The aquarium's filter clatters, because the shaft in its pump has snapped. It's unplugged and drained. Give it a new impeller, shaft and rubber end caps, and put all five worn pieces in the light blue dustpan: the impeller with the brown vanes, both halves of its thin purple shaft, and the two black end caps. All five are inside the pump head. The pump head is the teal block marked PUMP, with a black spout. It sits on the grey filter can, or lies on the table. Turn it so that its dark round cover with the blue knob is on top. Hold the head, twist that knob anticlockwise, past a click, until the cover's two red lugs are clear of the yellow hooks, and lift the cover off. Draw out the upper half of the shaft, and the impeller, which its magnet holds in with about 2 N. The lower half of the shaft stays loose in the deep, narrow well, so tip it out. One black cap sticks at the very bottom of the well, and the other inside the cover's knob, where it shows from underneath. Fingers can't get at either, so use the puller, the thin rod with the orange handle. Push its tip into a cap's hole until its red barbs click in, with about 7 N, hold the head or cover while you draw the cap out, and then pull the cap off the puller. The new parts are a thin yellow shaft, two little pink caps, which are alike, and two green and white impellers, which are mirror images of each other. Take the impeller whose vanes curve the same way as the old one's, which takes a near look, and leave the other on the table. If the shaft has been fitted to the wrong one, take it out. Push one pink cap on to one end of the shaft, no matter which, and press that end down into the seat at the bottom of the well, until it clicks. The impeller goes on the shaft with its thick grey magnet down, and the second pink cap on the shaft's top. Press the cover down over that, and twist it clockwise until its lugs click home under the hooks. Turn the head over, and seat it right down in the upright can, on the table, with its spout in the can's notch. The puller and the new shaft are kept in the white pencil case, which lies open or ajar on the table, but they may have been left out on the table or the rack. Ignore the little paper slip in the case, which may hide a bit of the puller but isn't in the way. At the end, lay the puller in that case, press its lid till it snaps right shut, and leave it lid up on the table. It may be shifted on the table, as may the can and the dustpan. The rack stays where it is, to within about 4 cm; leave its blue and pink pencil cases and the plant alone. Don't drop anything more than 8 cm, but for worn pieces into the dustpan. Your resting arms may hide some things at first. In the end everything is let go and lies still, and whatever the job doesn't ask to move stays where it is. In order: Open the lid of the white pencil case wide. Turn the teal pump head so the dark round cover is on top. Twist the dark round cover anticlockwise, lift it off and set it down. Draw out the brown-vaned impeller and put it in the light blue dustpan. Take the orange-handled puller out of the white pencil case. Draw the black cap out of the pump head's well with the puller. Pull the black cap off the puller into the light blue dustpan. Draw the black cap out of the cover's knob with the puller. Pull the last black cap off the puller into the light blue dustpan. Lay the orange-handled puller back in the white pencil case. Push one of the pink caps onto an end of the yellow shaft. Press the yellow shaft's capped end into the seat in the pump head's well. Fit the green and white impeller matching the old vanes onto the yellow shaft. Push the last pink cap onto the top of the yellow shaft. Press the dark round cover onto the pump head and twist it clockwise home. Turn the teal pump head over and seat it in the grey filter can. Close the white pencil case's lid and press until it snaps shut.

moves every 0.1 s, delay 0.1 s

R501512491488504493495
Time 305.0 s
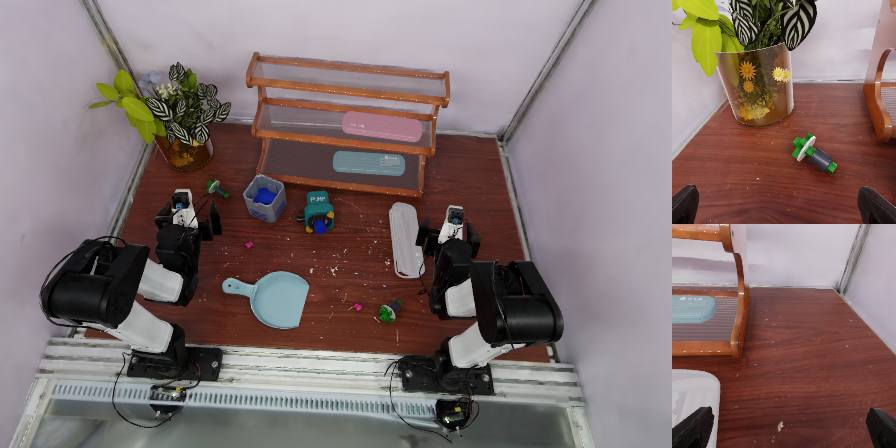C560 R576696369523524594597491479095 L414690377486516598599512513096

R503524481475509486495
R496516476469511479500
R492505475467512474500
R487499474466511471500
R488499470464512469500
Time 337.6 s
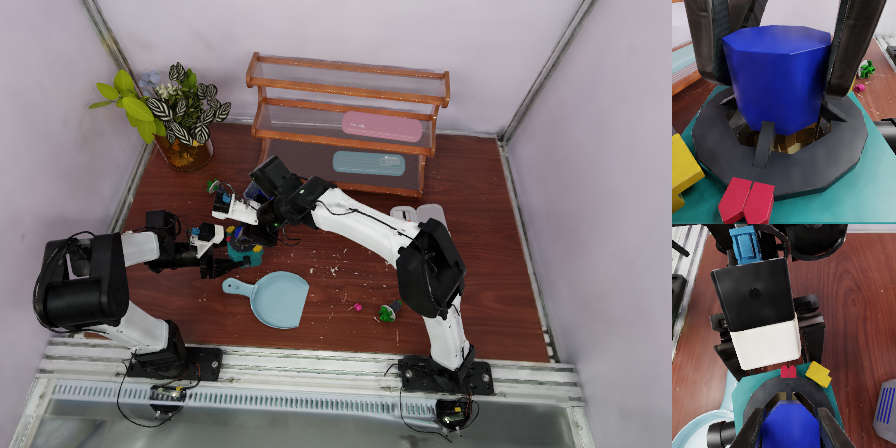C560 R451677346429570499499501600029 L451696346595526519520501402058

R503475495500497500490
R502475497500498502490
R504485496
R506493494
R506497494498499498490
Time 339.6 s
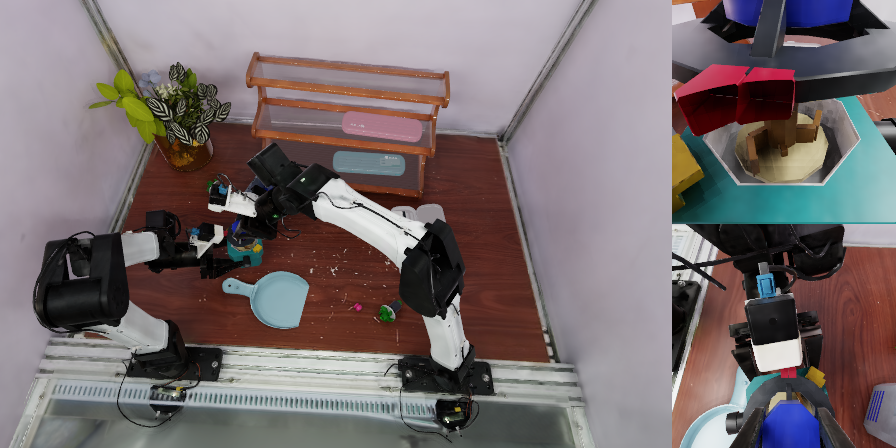C560 R451669345428570498497501600029 L451695346595525519520501402058

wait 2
R516494498501498500490
R533488495501497501490
R551492499503497501490
R560500504503497502490
R549527515503498501490
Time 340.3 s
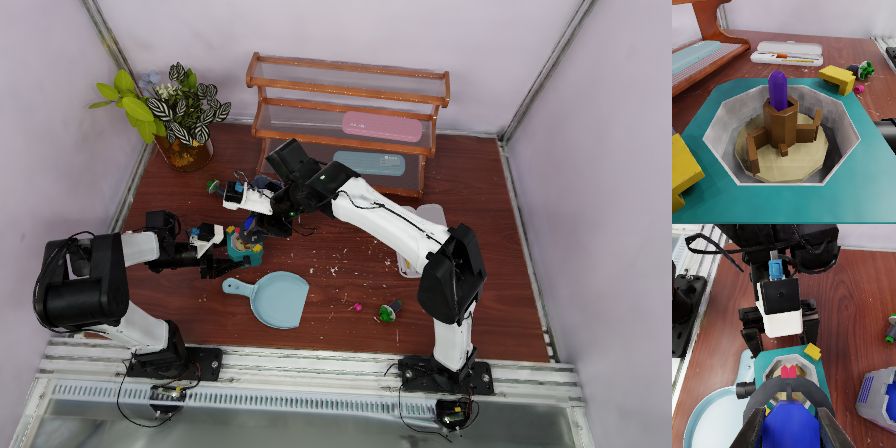C560 R465663345426568499496497600029 L451695346595525519520501402058

R534549523503498500490
R515568528
R505574530502498500490
R495579531501498500490
R493584530500499499490
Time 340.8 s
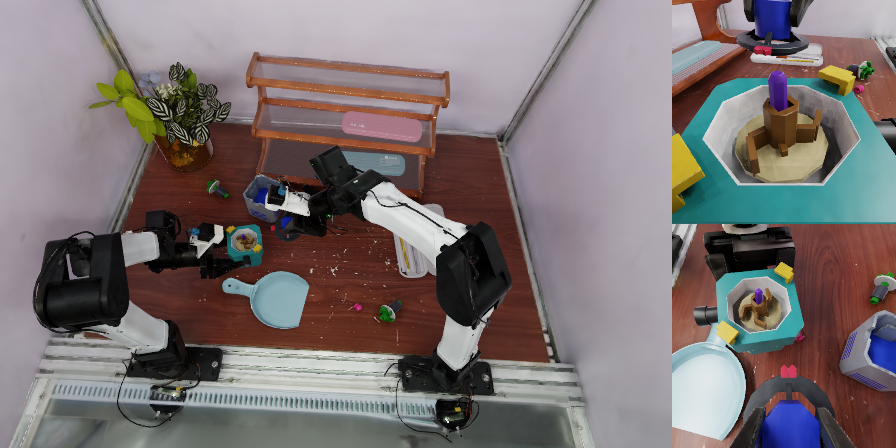C560 R475682355427568502497494600030 L451695346595525519520501402058

R492579525499499498490
R494572520498500498490
R496558511
R500548503497500499490
R502539497496499498490
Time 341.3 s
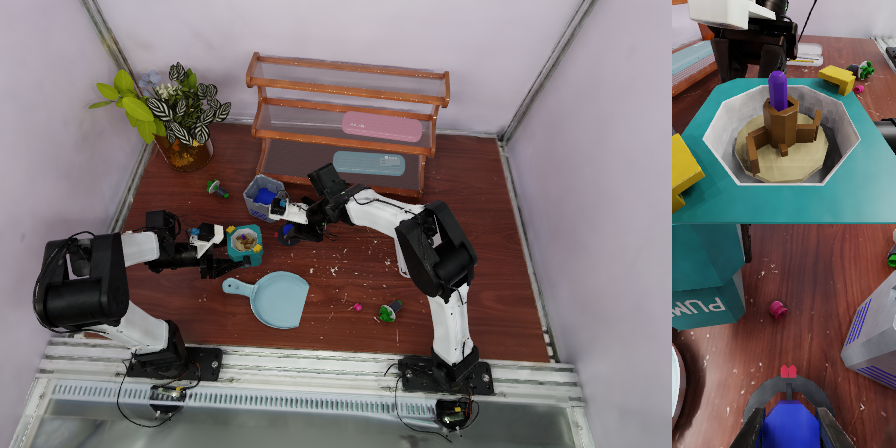C560 R474704362428569502497495600030 L451695346595525519520501402058

R504534495495499497490
R504530495495500497490
R505528494495500497490
R505526494495500497521
R505526494495500497521
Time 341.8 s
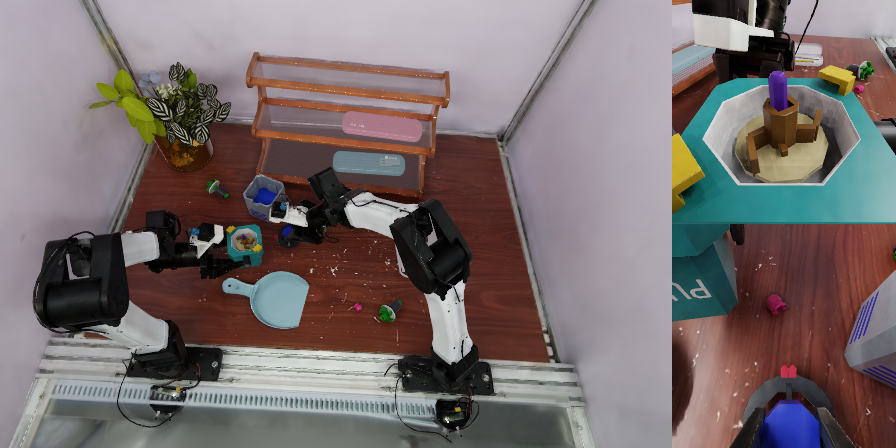C560 R473706363427569502497494600039 L451695346595525519520501402058

R505526494495500497519
R506526493495500496500
R506524493495500496500
R504516495496500497500
R502506498
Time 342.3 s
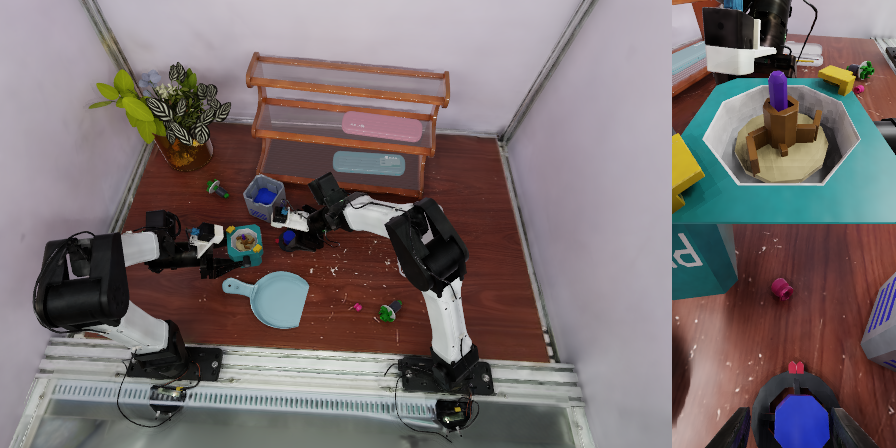C560 R474712361429570499497498600049 L451695346595525519520501402058

hold
hold
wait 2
R503495497499500499500
R506492495498500498500
R511480495497500497500
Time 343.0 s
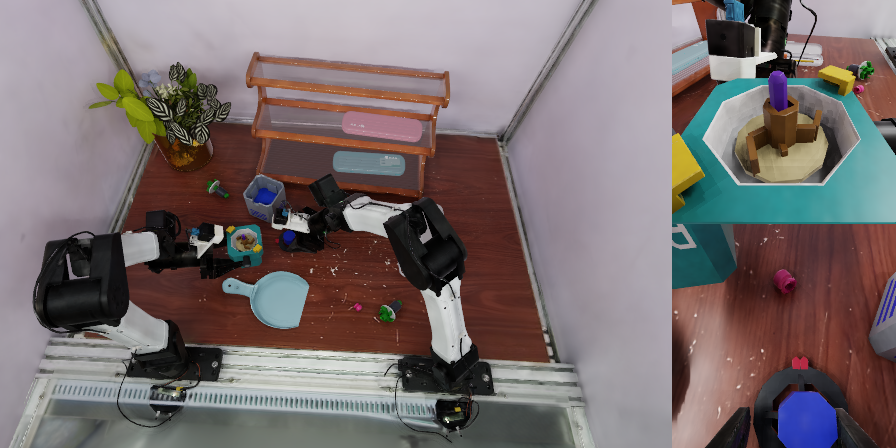C560 R475713361430571498497500600049 L451695346595525519520501402058

R515466496497501497500
R508444495497504497500
R499425495499506498500
R485413490500510497500
R478413483499512494500
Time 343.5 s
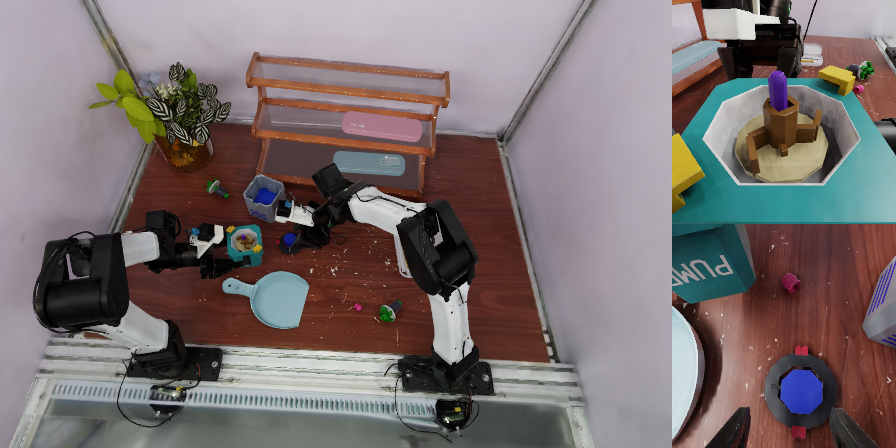C560 R477698359432574497501505600049 L451695346595525519520501402058

R468421476498515493476
R463428474498518492476
R456450469498516494486
R450469465500513496500
R467493478499510496500
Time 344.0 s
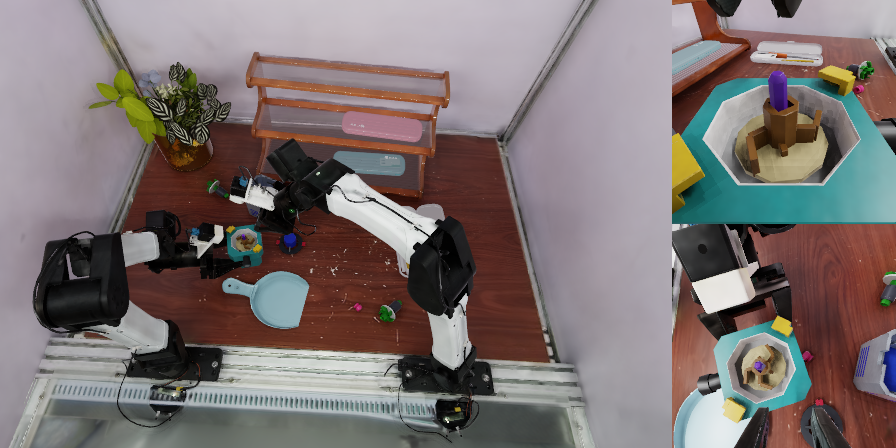C560 R457669347433574504511505599026 L451695346595525519520501402058

R485508493498509494500
R500507507499508495500
R503498513502508498500
R500491510503505500500
R499490507504504501500
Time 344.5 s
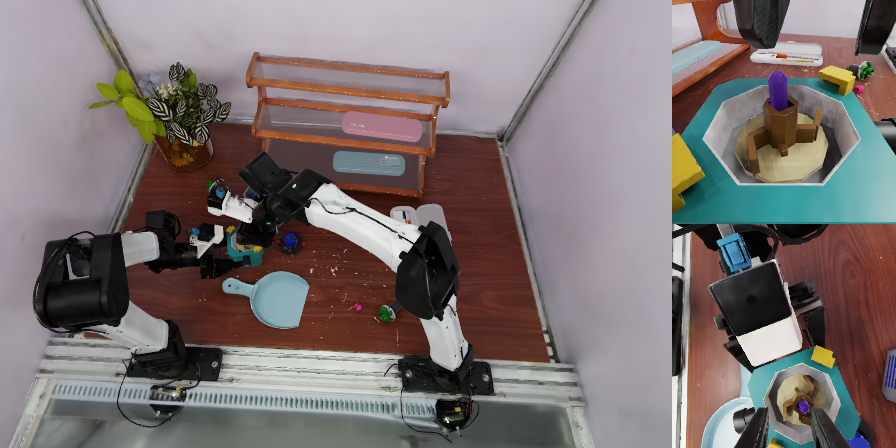C560 R453674344438579504516508598026 L451695346595525519520501402058

R498491506503503501500
R499495504
R499495502
R499497501
hold
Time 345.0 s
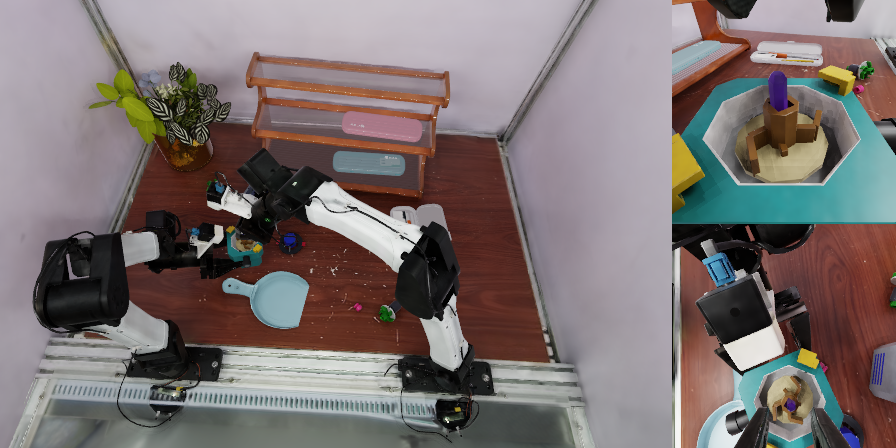C560 R453672346438578508519506598026 L451695346595525519520501402058

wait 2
R500501499501498500500
R500504499503497499500
R498508499504495498500
R497512500505494497500
R496516499504495497500
R496520499503496497500
R496521497501497498500
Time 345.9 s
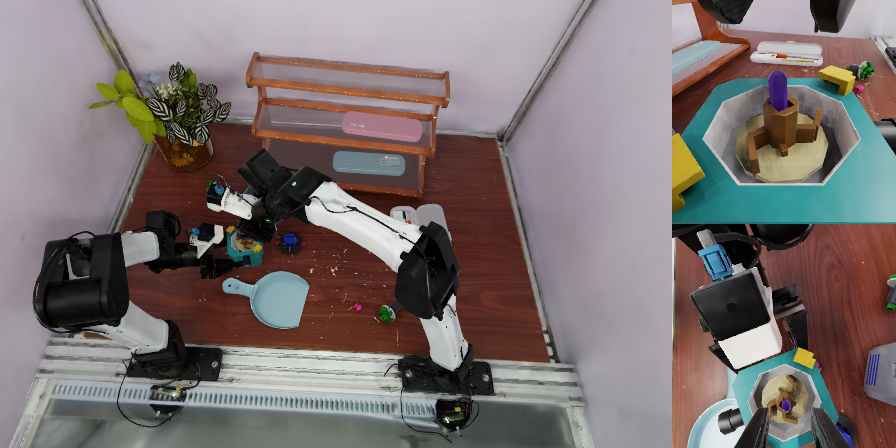C560 R453673346439579509517501599026 L451695346595525519520501402058

R498522496500497498500
R499520495499497497500
R499516496499497498500
R498513496500498498474
R498513496500498498474
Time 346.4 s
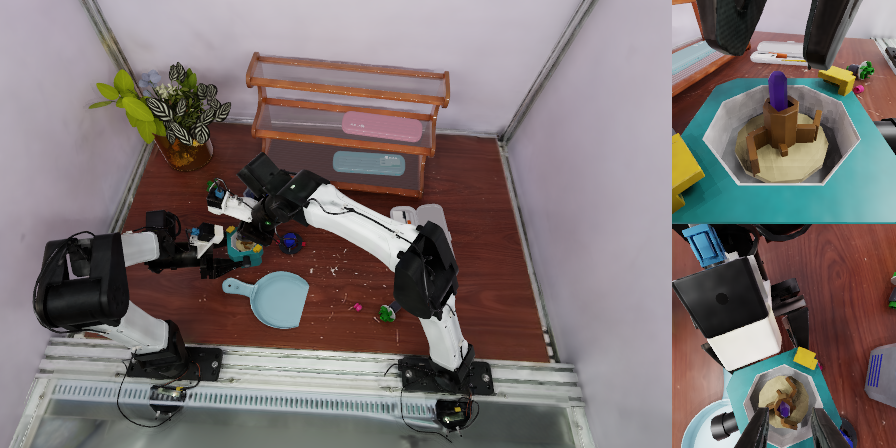C560 R453675346440579509516501599010 L451695346595525519520501402058

R498513496500498498490
R498513496
R499512496
R499510497
R502504498499499498500
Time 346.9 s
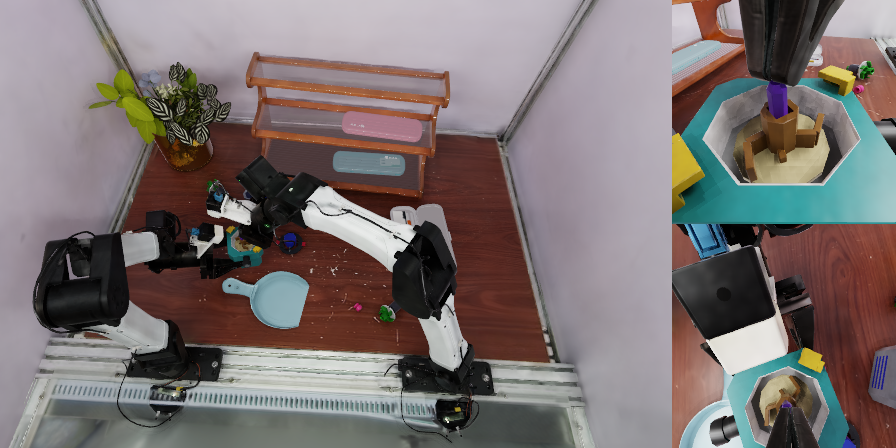C560 R452677346440580508514501599000 L451696346595525519520501402058

R504502497498500497500
R506493496497500496500
R508485495497500496500
R507473496497500497500
R506463497
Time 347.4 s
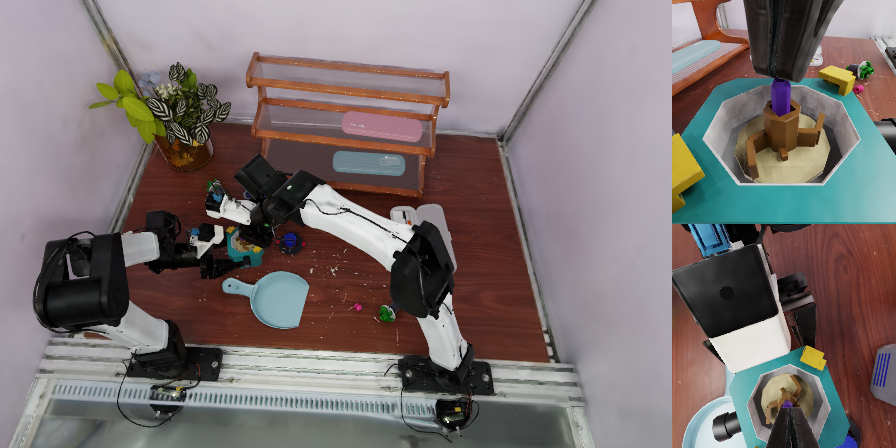C560 R453673345442581507514502599000 L451696346595525519520501402058

R502463500500500501500
R501471500500500501500
R504485499
R504494498
R505496498
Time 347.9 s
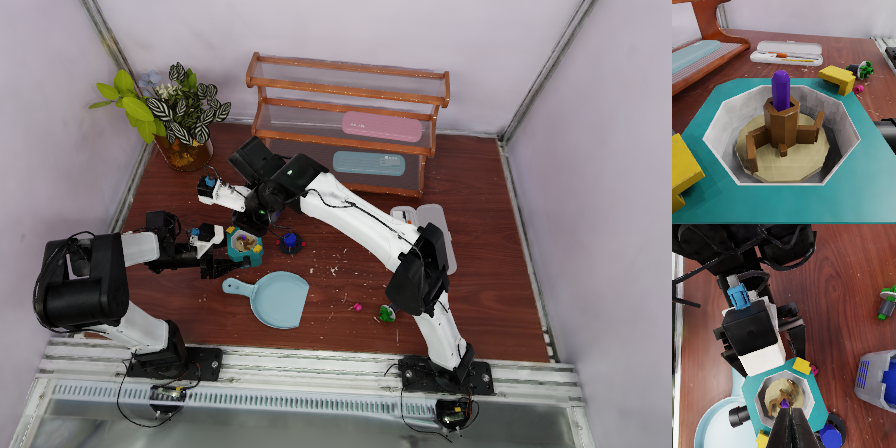C560 R452666346441580508514501599000 L451696346595525519520501402058

R505495498
R504493499
R503492499
R502492500
R502493500
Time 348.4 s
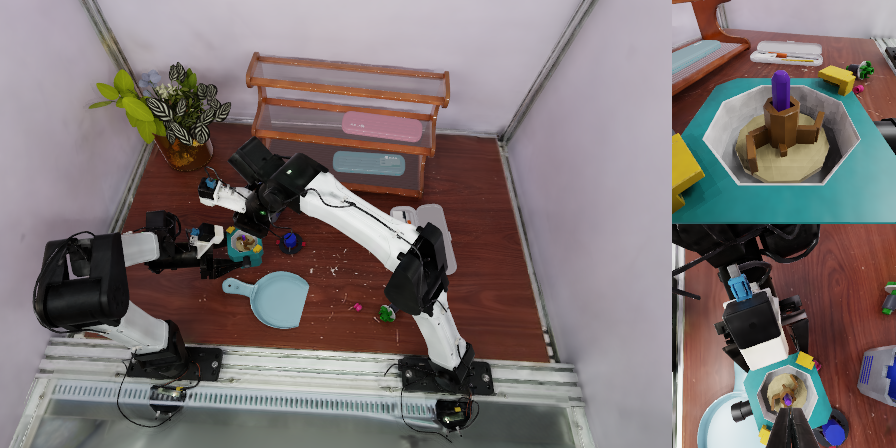C560 R452665346441581507514501599000 L451696346595525519520501402058

R501496500
hold
hold
hold
R498501501501500502525
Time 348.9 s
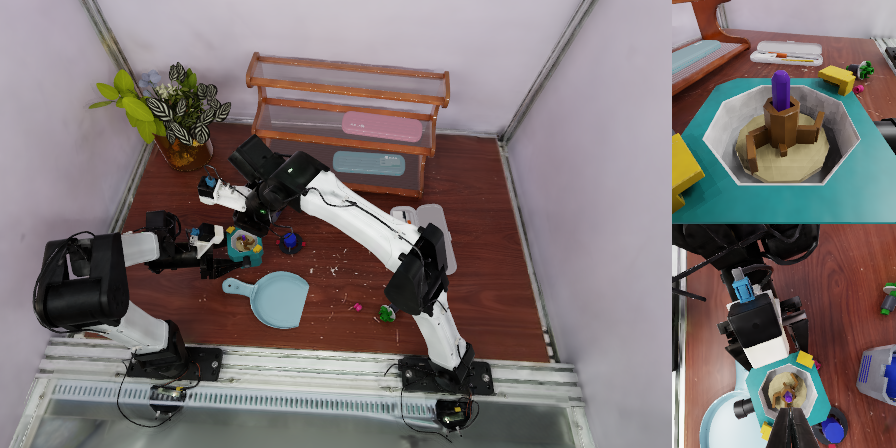C560 R453665345442581507514501599000 L451696346595525519520501402058

R495503502502500503525
R495511502502500503518
R496516501502500503500
R499514500501500502500
R500505499501500503500
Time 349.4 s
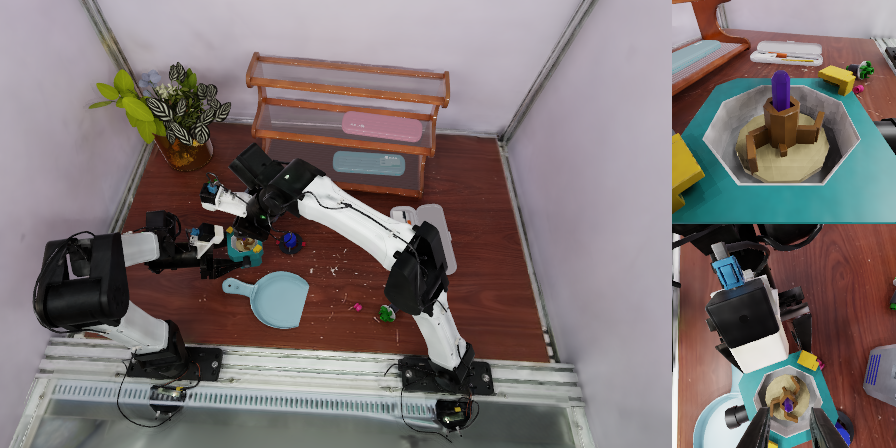C560 R453674345444583505514503599024 L451696346595525519520501402058

R499492500503500504500
R499489500503500504500
R500487500503500504500
R500487500502500504500
R501487500502500504500
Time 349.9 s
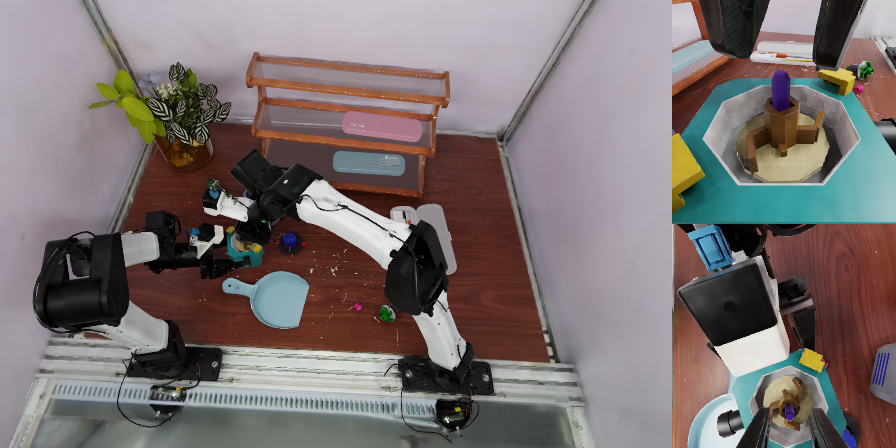C560 R452675346443582506514503599024 L451695346595525519520501402058

R501487499502500504500
R501488499502500503500
R500492500
R499498500
R499502500
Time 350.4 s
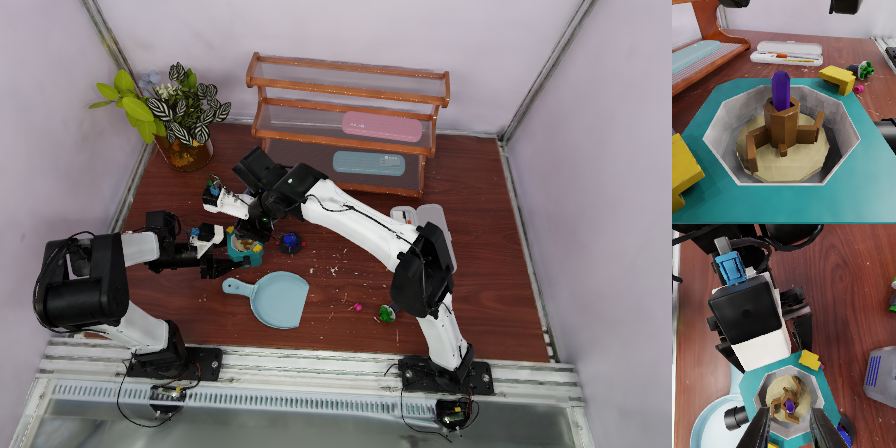C560 R452671345441580507514501599024 L451695346595525519520501402058

R500503500
R500503500
R500503500
R500503500
R500503500
R500503500
R500503500
R500503500
R500503500
R500503500
R500503500
R500503500
R500502500
R500502500
R500502500
R499504501500500500500
R498505501501500501500
R497510501
R497513501
R497512501
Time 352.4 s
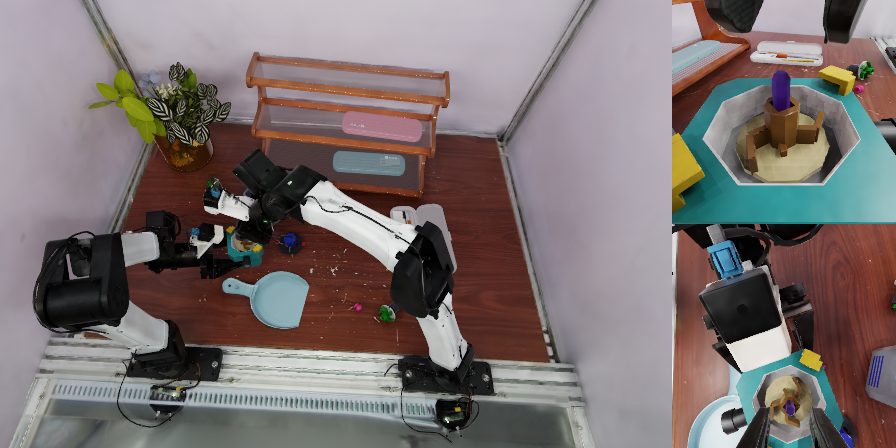C560 R453674345441581507514502599024 L451695346595525519520501402058

R497512502502500503500
R498509501501500502500
R498504500
R497495501502500503500
R498494501502500503500
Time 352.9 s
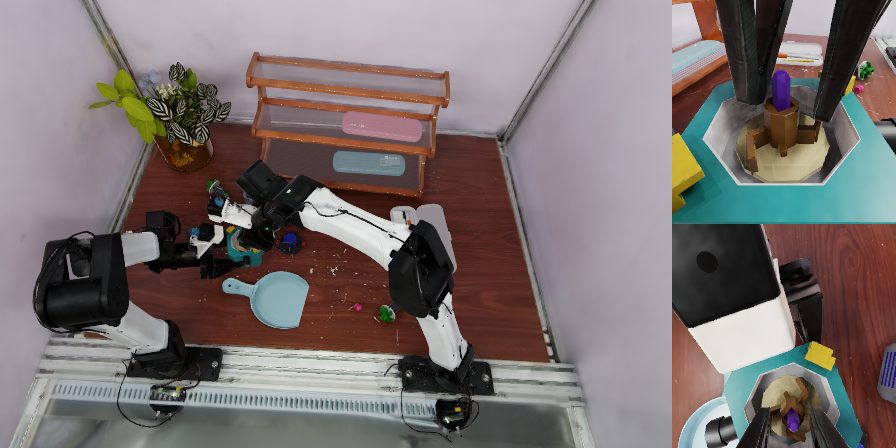C560 R453681345442582506514502599024 L451695346595525519520501402058

R498492501502500503500
R498493500502500503500
R499493500501500502476
R499493500501500502476
R499491500501500502487
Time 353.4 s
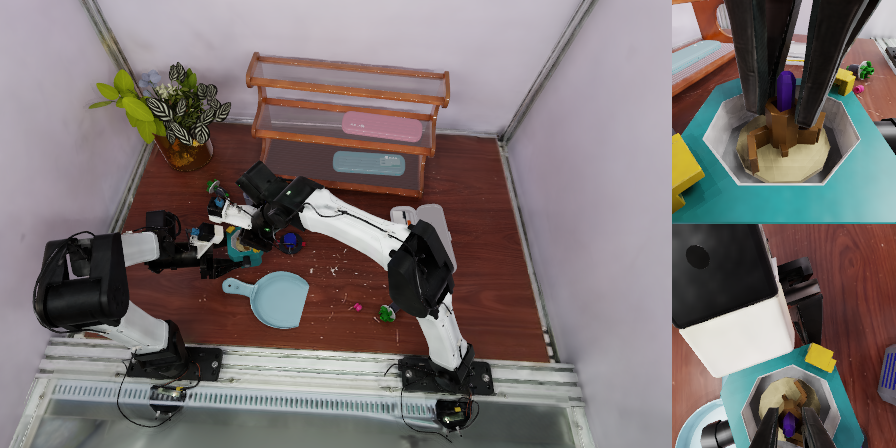C560 R453681345442581506514502599014 L451695346595525519520501402058

R499492500501500502487
R499492500501500502487
R501490499501500501490
R503489498500500500490
R505483497499500498490
R507477496498500497490
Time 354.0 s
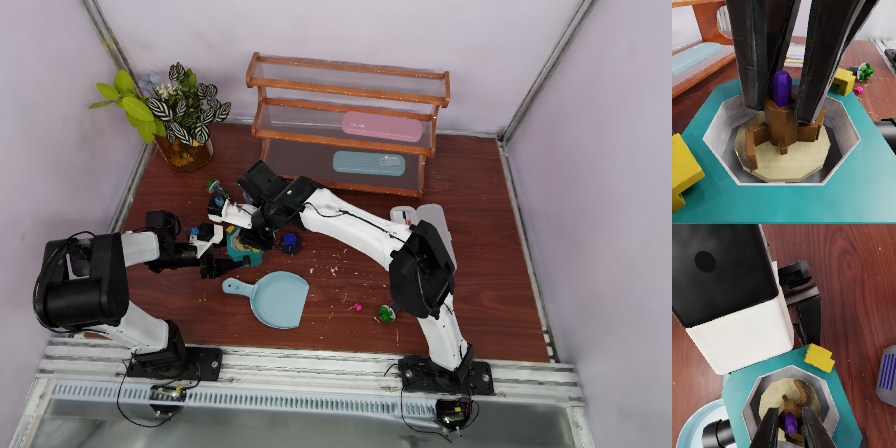C560 R453680345442581507514502599014 L451695346595524519520501402058

R506466497 L499503500
R506464497499500498490 L499503500
R503471499499500499490 L499504499
R501483501499500499490 L499503499
R502498500498500497490 L499503499
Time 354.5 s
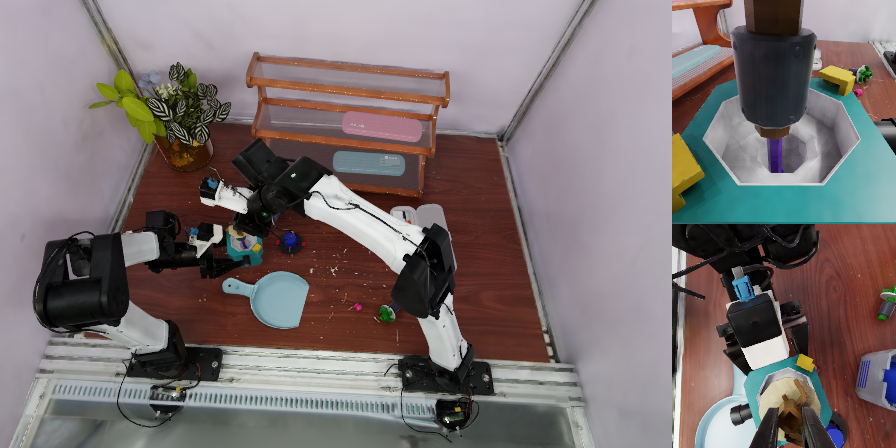C560 R452662345438578509514499599014 L451695346595524519519501402058

R502508500498500496490 L500503500
R502513500497500495490 L500502500
R501513501497500496490
R500513501498500496490
R499512502498500497490
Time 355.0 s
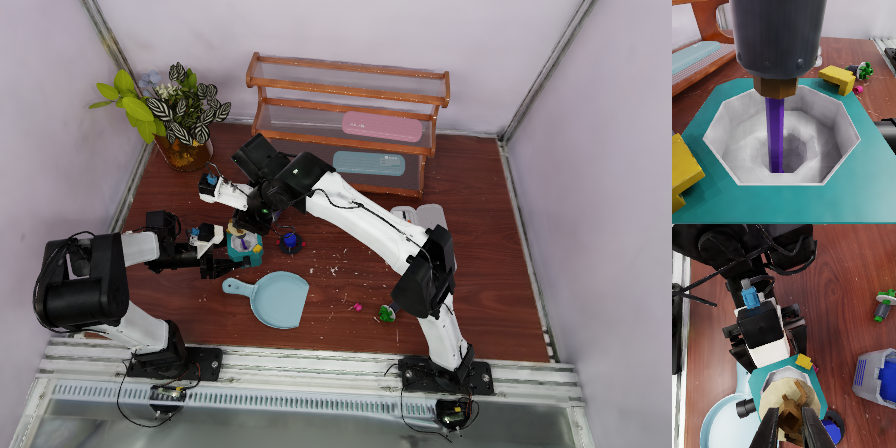C560 R453662345439578509514500599014 L451695346595525519520501402058

R499512502498500497490
R499510501
R500505501
hold
R500497501
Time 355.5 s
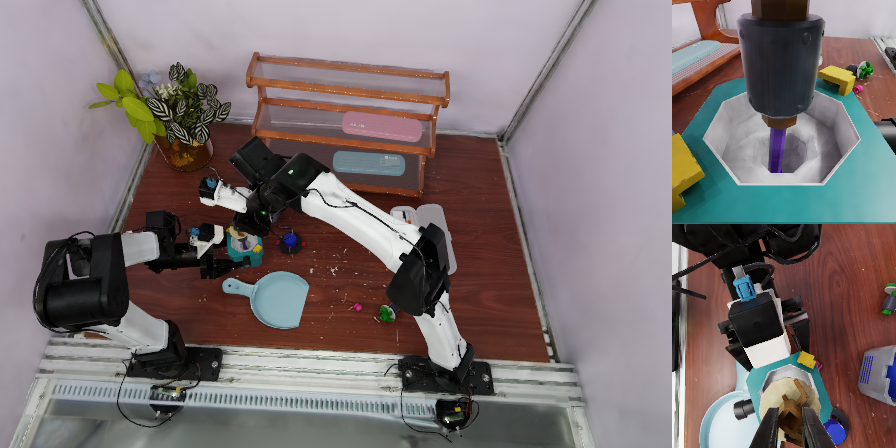C560 R453665345441580507514501599014 L451695346595525519520501402058

hold
hold
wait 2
R502498498499500499490
R505496496498500497490
R505489496
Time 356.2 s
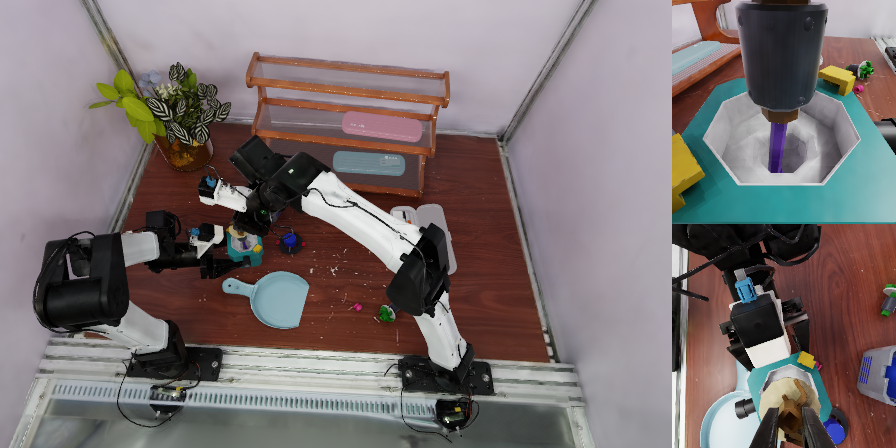C560 R453663345441580507514501599014 L451695346595525519520501402058

R505485497
R502486499499500499490
R500489501500500500490
R500498500
R501503500
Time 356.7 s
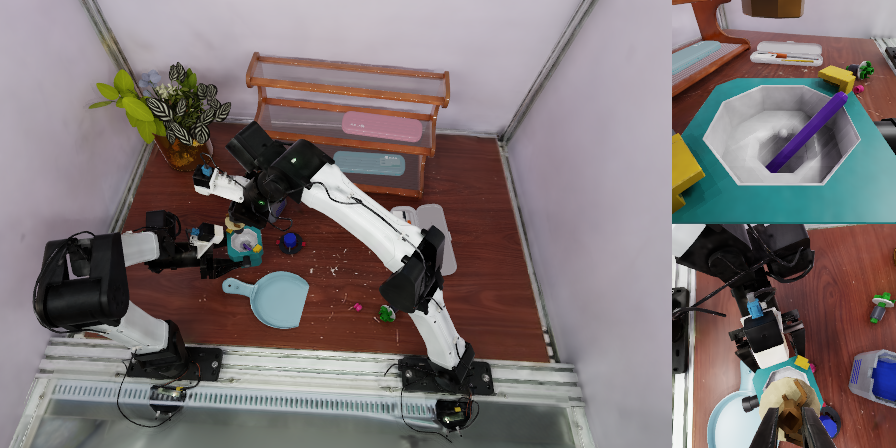C560 R452655345439579508514500599014 L451695346595525519520501402058

R501506499
R501505499
R500504500
R500503500
R500503500
R500503500
R500502500
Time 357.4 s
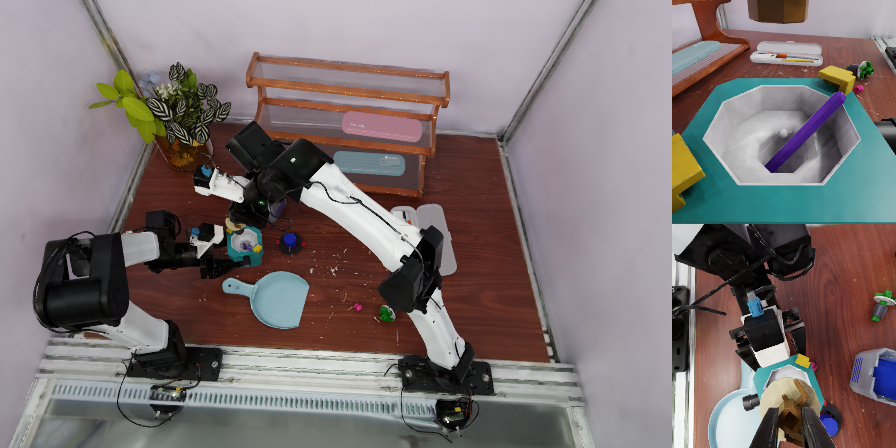C560 R453657345440580507514501599014 L451695346595525519520501402058

hold
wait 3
R503492496502499505490
R505483491503499511490
R518476480505498516490
R526456472508498524490
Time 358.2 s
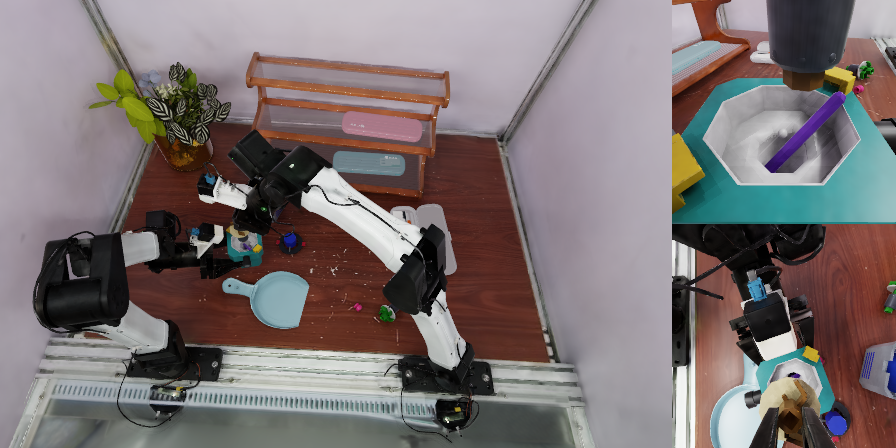C560 R456663342442581504513504599014 L451695346595525519520501402058

R527454467510497531490
R522461467511497534490
R510489471510497533490
R501511475509498532490
R489528481508498530490
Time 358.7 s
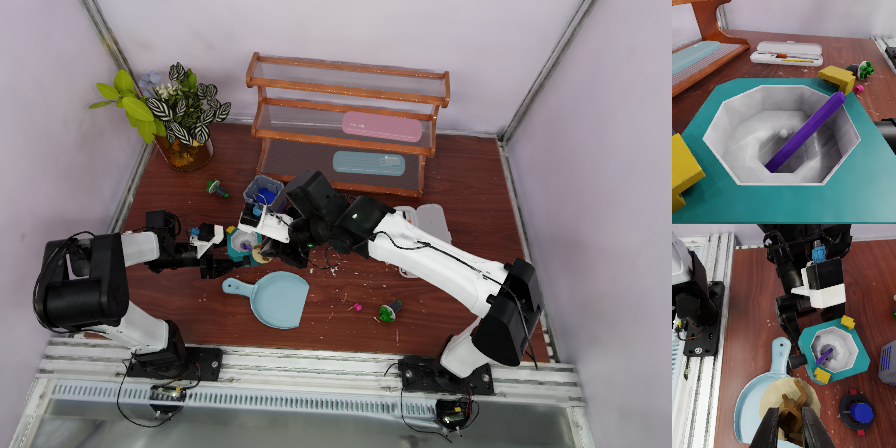C560 R470665326423564507509501600014 L451695346595525519520501402058

R482532484509498529490
R475532490509498527490
R473534494508498525490
R477536497505499518490
R484535498503499513490
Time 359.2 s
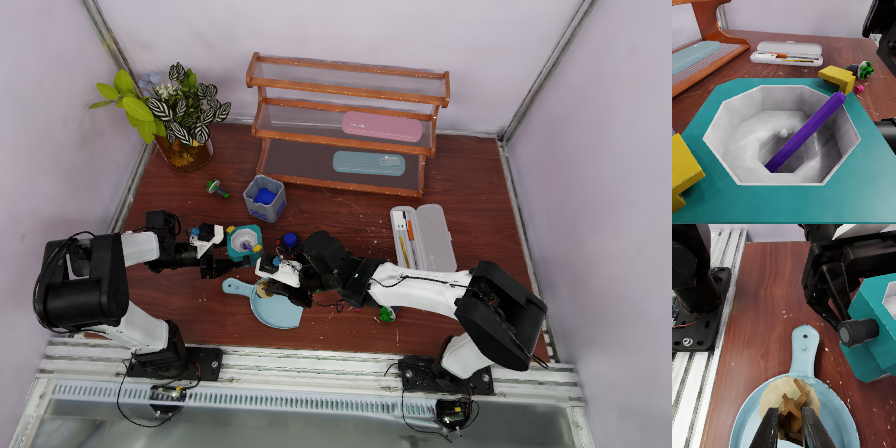C560 R467695319415553505506501600014 L451695346595525519520501402058

R490516499503500510490
R493504499503500508490
R496497498502500506520
R498496498501500504520
R498496498501500503517
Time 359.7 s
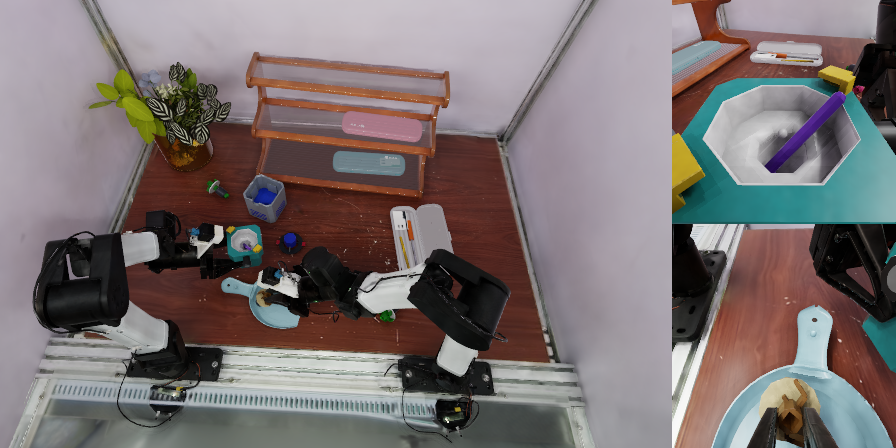C560 R465701319413549505505500600032 L451695346595525519520501402058

R499497497
R499497497
R499497497
R500498498
hold
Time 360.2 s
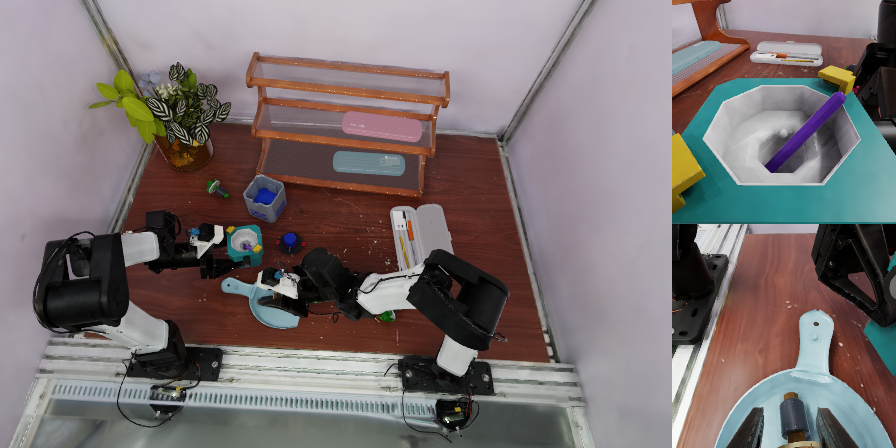C560 R465701319412547505505499600032 L451695346595525519520501402058

hold
hold
hold
hold
hold
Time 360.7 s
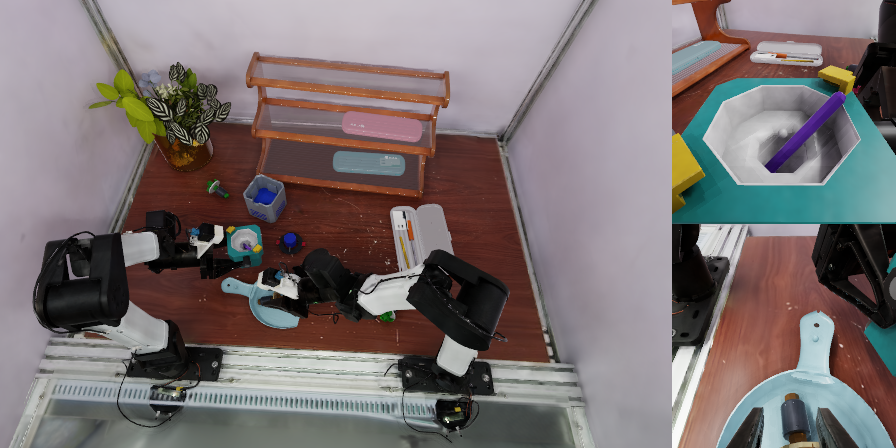C560 R465701318412548505505500600032 L451695346595525519520501402058

R503498499499501497500
R505496499498501495500
R514490503495505492500 L500501498496500499490
R521482509493509491500 L501501496493499499490
R537484522490517488500 L504500487480498497490
R551493533487524485500 L508499480468498496490
R566506540484529480500 L514497469456496495490
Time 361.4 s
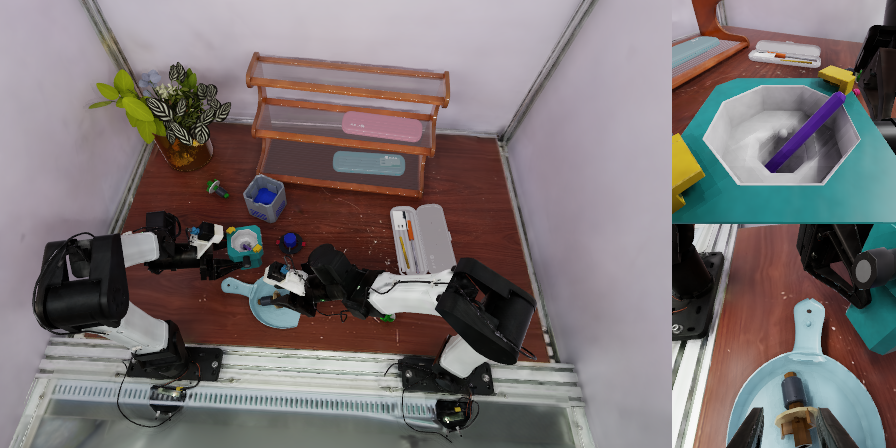C560 R474696322417555511518506598032 L451695344595525518521489403058

R575515539481531478500 L519497460447496495490
R579519537480532477500 L524496453443495496490
R579518536480532477500 L525497452442494498490
R578514535481532477494 L526499452442493500490
R576509536482531478494 L525500455443493502490
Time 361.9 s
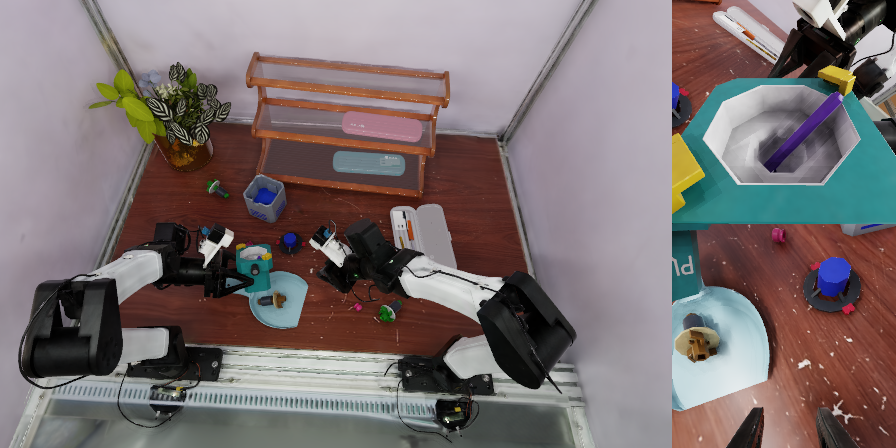C560 R503701339441576527559517579030 L461691325596527503521435427058

R576508536482531479500 L520502461445493505490
R577510534481531479500 L516502468448494507490
R578514532479532478500 L510502479450494509490
R578514530478532478500 L506503484450494510490
R575512529480530479500 L503501492451494513490
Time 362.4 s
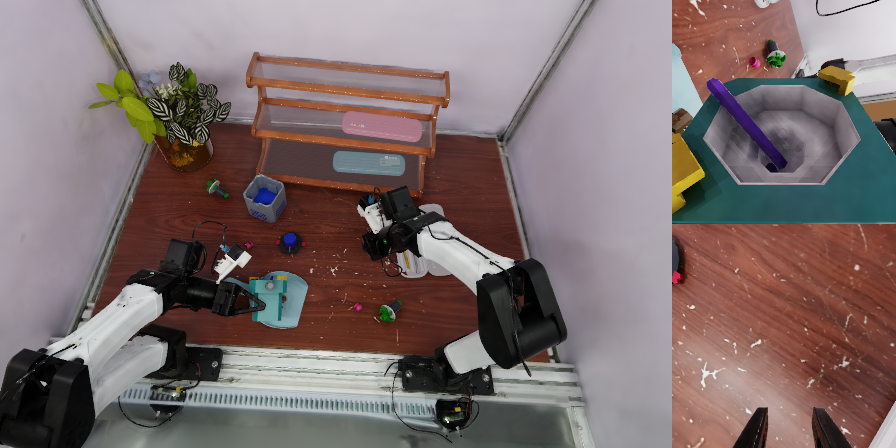C560 R531703357473592529590513542027 L467691308594530486527406479058

R572510527481529481500 L502496499454495513490
R561508522483524484500 L502493505456495515490
R550505518485520487500 L501494505456496516490
R534503511489514491500 L501495504455496518490
R523501505492509494500 L501497504454496519490
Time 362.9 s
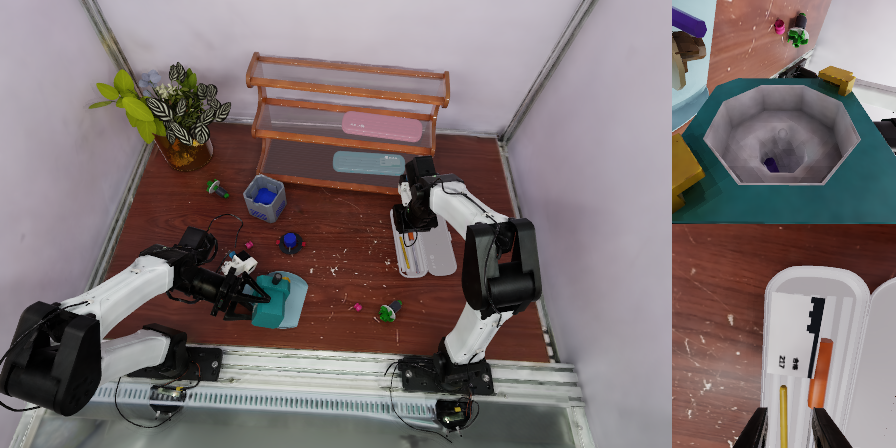C560 R553707371496598520600502509027 L468687310590533472542418539058

R514500498494505496500 L502499505454496521490
R510499496495503497500 L502499505453496523490
R508499495495502498500 L503500506454497524490
R507499495495501498500 L503500506455497525490
R507499495495501498500 L503502504462498523490
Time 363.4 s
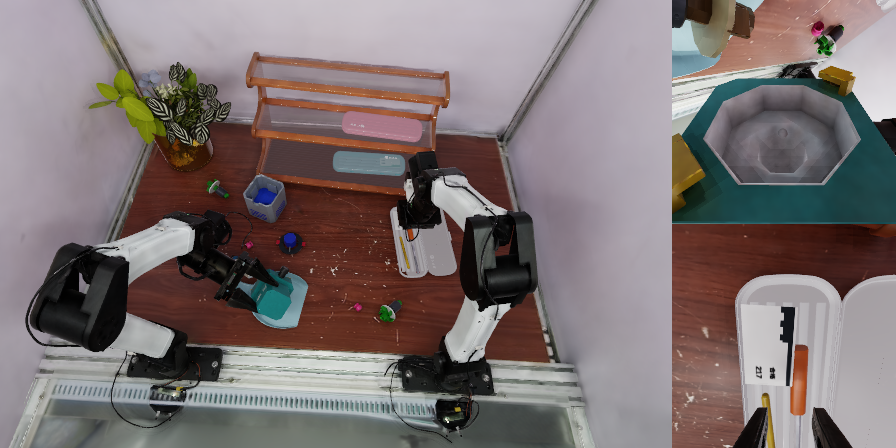C560 R554707371498598518600501507027 L471686315584535459554458573058

R506500495496501498500 L502502503468499521490
R506500496496501498500 L500503499478500515490
R504500496497500499500 L498504497486501511490
R502500497 L496504494491502508490
L496504494492503507490
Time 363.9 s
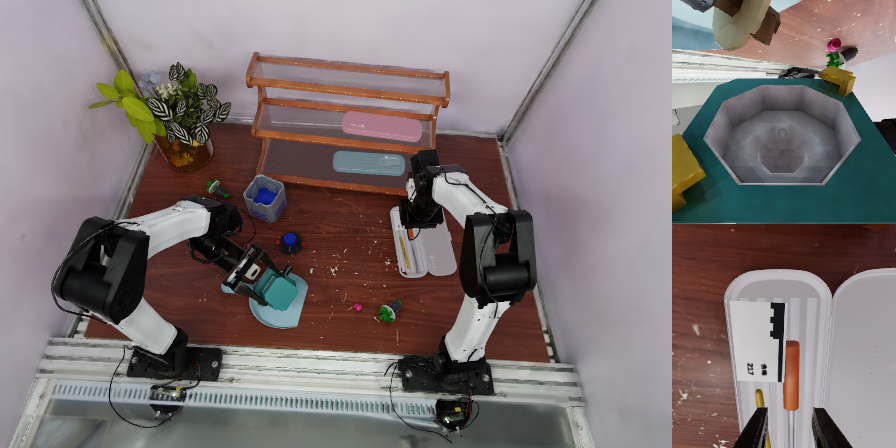C560 R556707371499599515600500506027 L473686317582536455555475580058

L496504494493503507490
L496504494493503507490
L496503494494503506490
L496503494494503506490
L497503494495502505490
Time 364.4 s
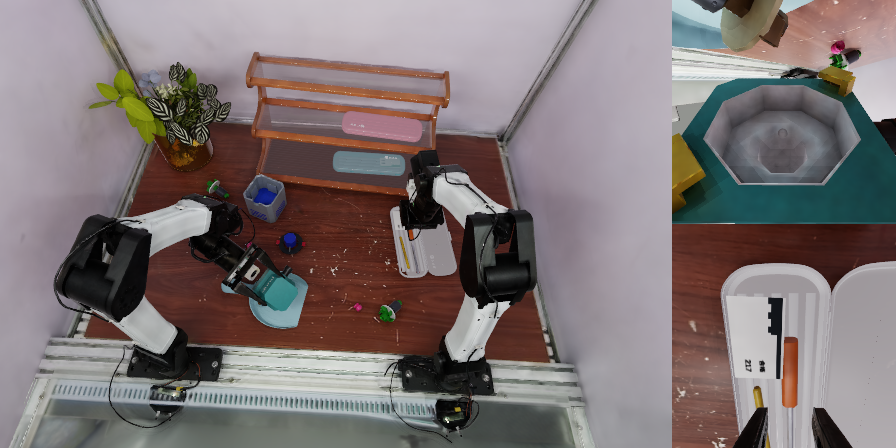C560 R556707370499599514600500506027 L473686317580537453556479580058

L498502494497502504490
L498500496498501502490
L499500498
hold
hold
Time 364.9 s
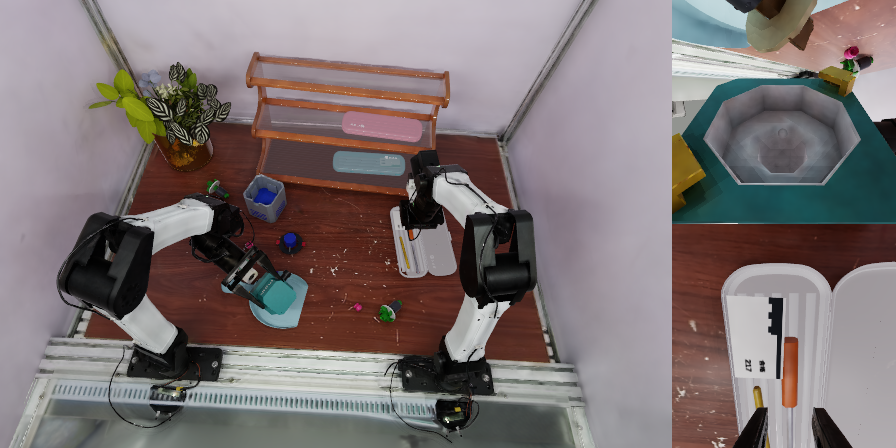C560 R556707370499599514600500506027 L472686315578538450559483579058

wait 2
R500502501501500500500
R500505502502499500500
R500510502
R501515500502498500500
R501519498
R501520499
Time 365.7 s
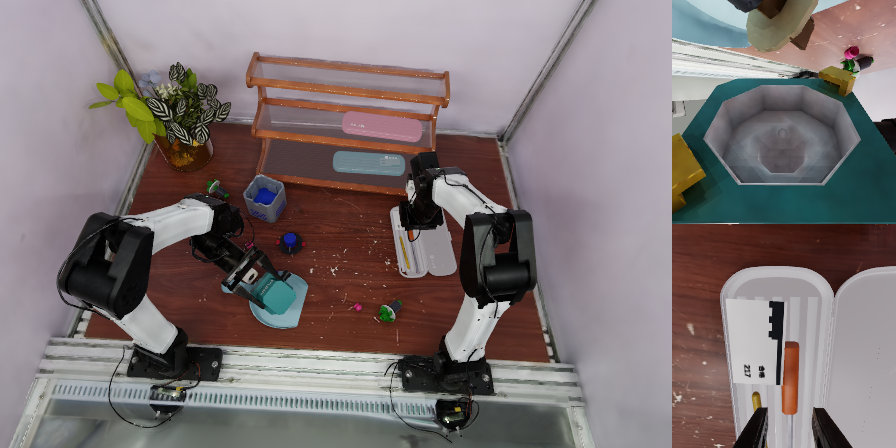C560 R556710370499599515600500508027 L472686315578538450559483579058

R501519501
R501520502
R501521501
R501521500
R501519499499500500500
